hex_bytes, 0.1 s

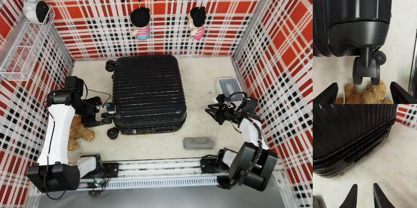R 262 790 432, -71 43 56, 63 2 78, 27. L -254 716 359, 31 93 21, 9 19 -98, 76. Camera 930, 0 86 50, 100 1 0

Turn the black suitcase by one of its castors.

800800800800800800B257FC7F68257EB7F8801259
